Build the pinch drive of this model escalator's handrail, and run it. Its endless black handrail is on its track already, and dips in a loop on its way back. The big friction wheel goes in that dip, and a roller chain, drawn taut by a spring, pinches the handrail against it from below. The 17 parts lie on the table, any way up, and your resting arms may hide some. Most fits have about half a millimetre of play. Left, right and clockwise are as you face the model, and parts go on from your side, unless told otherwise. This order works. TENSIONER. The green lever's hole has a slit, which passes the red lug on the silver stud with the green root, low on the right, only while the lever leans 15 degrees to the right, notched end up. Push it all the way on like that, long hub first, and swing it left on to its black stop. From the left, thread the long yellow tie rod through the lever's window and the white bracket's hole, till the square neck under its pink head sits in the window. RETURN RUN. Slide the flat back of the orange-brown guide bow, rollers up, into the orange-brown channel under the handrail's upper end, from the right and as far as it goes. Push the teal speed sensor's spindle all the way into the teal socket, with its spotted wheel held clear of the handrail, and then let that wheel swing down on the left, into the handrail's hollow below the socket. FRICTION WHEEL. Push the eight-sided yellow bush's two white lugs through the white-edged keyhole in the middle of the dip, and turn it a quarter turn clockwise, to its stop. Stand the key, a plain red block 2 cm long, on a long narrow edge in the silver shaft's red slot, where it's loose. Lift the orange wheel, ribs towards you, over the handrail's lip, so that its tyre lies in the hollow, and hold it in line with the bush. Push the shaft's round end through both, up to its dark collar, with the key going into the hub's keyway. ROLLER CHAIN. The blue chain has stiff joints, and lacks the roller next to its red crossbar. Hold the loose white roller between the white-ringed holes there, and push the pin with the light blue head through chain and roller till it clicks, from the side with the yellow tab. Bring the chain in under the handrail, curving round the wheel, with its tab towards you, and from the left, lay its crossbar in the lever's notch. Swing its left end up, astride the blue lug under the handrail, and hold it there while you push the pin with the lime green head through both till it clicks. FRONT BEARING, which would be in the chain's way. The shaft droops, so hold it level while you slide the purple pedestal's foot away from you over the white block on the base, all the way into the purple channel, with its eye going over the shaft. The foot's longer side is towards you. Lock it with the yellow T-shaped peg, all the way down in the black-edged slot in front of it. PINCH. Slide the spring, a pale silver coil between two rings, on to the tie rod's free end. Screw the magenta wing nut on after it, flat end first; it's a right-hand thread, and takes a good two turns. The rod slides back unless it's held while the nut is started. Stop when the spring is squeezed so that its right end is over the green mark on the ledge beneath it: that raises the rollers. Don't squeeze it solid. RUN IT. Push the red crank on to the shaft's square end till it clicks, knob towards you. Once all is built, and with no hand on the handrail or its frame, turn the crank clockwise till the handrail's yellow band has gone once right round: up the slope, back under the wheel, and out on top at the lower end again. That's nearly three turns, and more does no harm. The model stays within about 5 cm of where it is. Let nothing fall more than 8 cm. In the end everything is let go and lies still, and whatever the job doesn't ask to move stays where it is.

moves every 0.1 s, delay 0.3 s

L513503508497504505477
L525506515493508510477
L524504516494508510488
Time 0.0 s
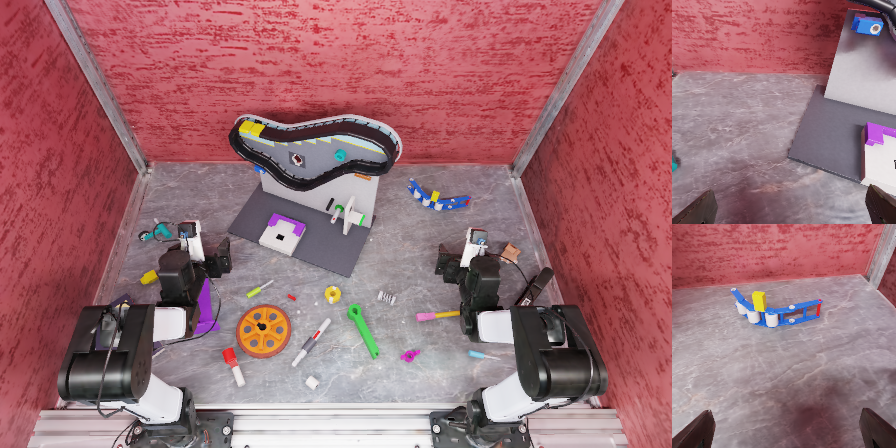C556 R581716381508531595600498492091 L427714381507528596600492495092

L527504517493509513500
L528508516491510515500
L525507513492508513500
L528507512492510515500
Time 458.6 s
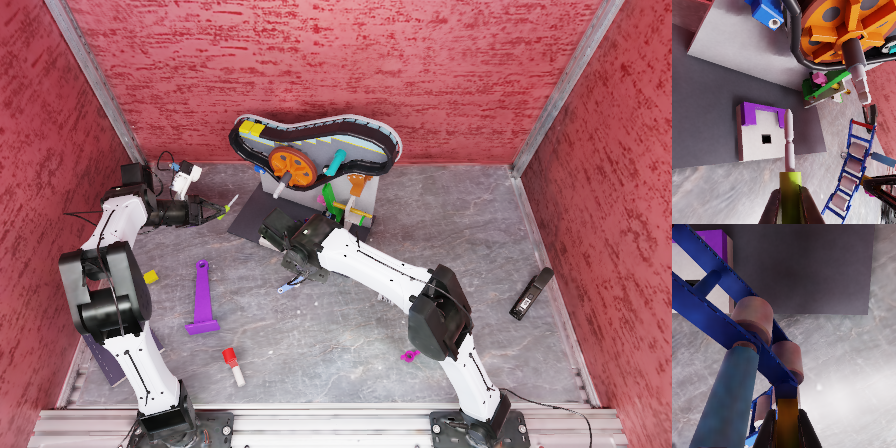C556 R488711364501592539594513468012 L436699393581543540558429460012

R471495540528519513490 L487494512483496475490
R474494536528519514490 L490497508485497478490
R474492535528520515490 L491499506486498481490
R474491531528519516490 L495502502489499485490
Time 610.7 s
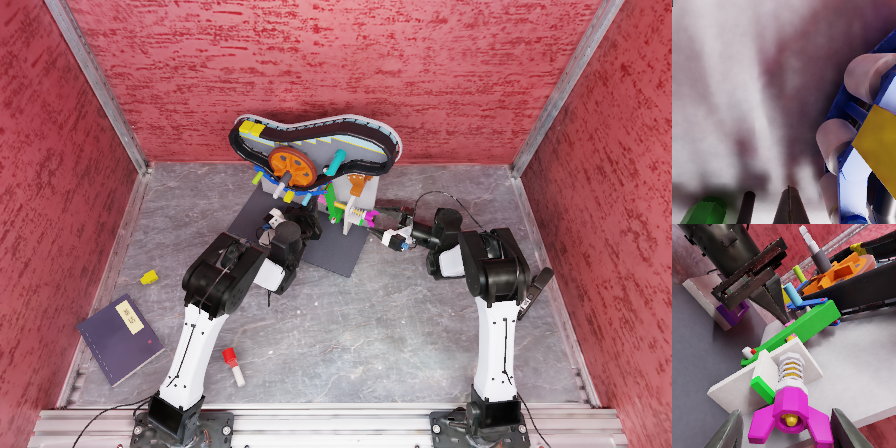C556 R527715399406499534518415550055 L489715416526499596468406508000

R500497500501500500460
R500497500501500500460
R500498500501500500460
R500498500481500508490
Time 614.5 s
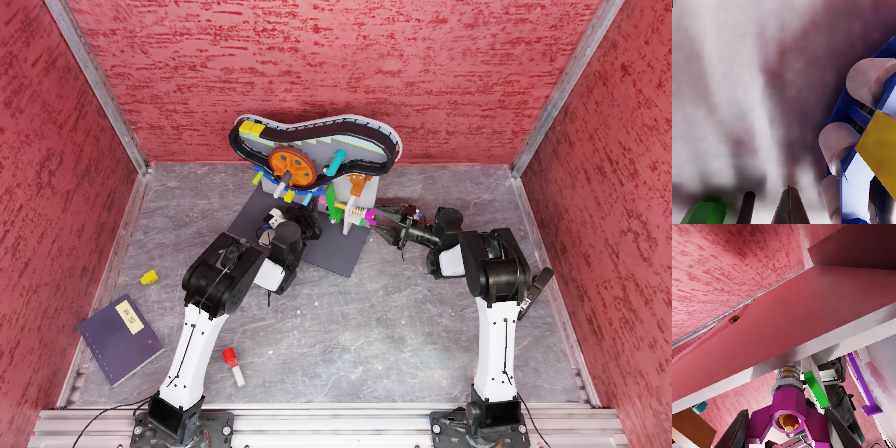C556 R528715403409503541485591460046 L489715416526499596468406508000

R500503499
R500502500
R500502500
R500502500
R500502500
R500502500
R500502500499500500514
R500502500499500500509
R500502500499500500508
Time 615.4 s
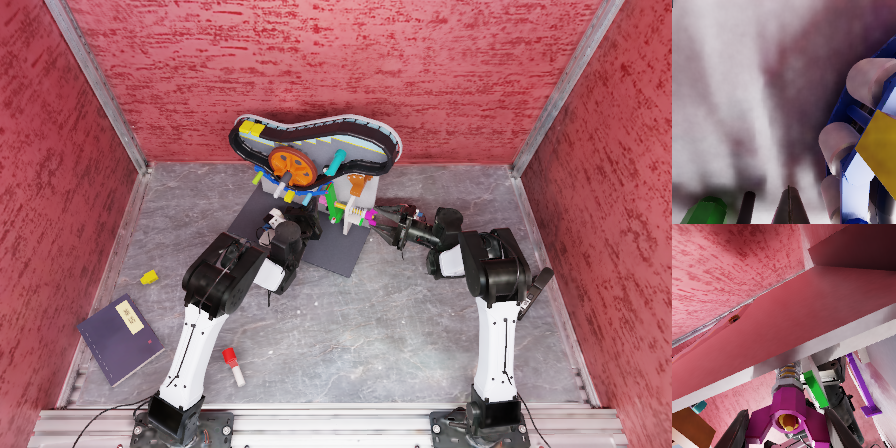C556 R528715403409503542485591461046 L489715416526499596468406508000

R500498501
R500495501
R500495502
R500496501
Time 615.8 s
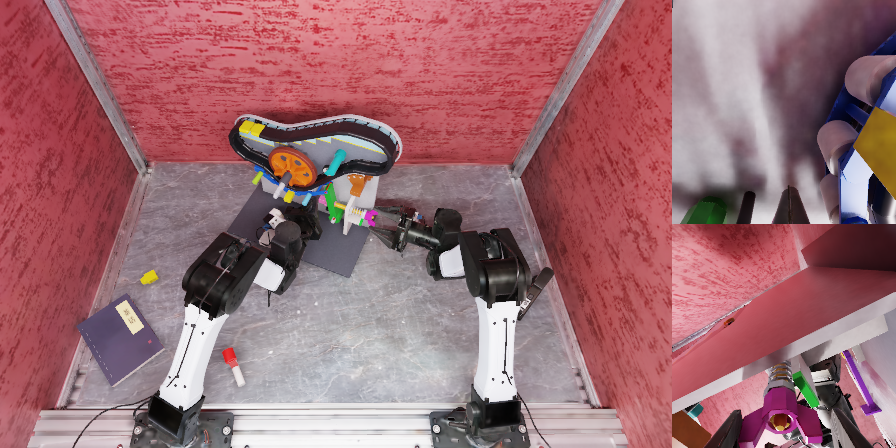C556 R528717402409505542486590458055 L489715416526499596468406508000

R500496501
R500496501
R500496501
R500497501
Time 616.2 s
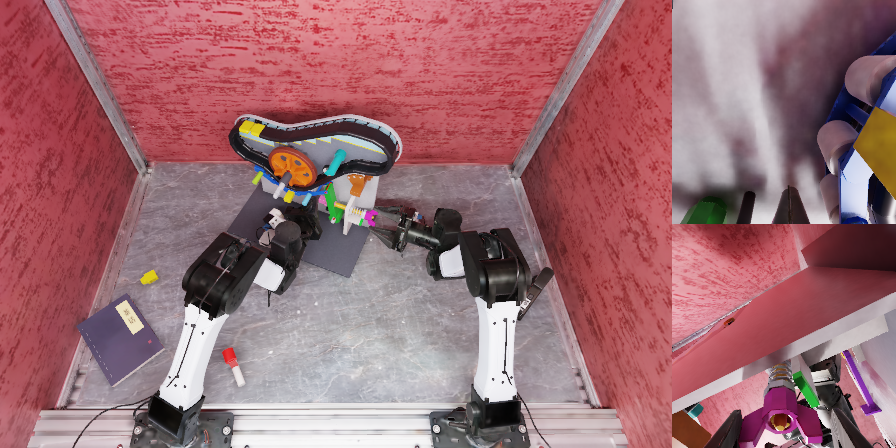C556 R528717402409505542486590458055 L489715416526499596468406508000

R500498501521500492500
R500499501542500483500
R500499501559500476500
R500500501568500472500
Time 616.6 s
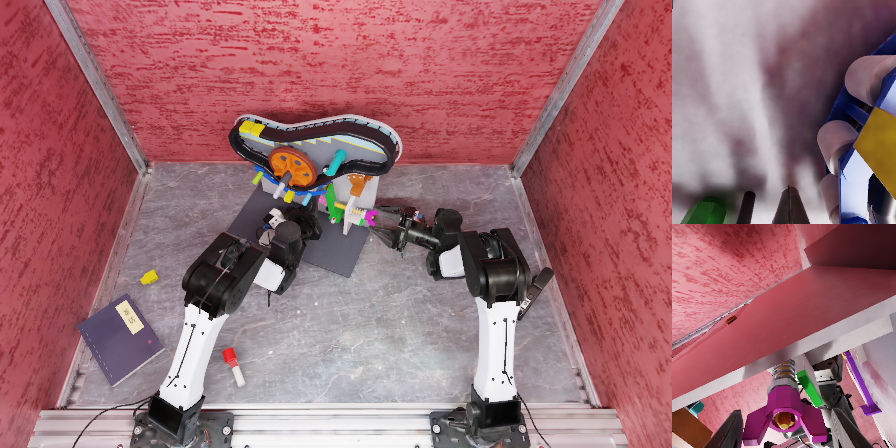C556 R528716402409504542486591461055 L489715416526499596468406508000

R500500501572500470500
R500501501574500469500
R500501501575500469500
R500501501575500468500
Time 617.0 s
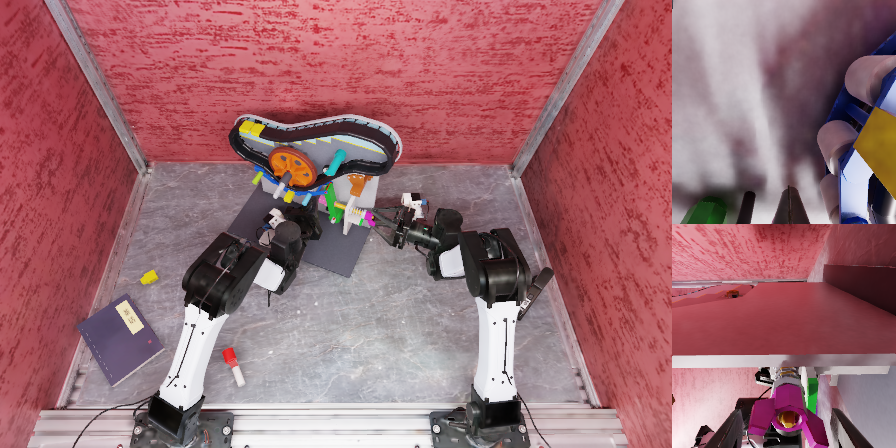C556 R528715402409501542506599511055 L489715416526499596468406508000

R500501501575500468500
R501502502575500468500
R500502501575500468500
R500502501575500468500
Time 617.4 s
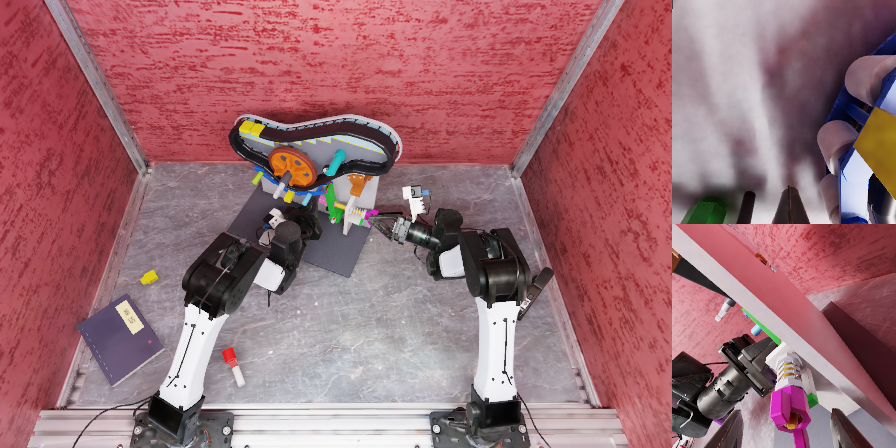C556 R528713401409497541531562573055 L489715416526499596468406508000

R501502501574500468500
R501502501574500468500
R500502501574500468500
R500502501573500468500
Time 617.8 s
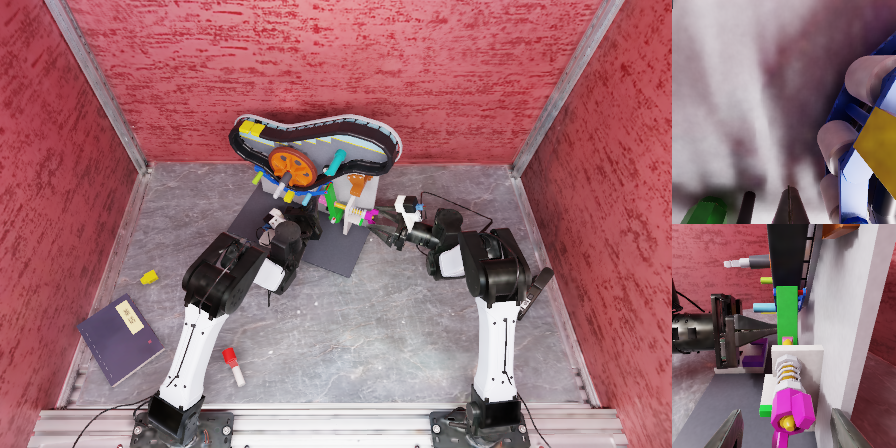C556 R527713400407496538538487592055 L489715416526499596468406508000

R501502501552500477500
R501502501531500486500
R501502501514500493500
R500502501506500496500
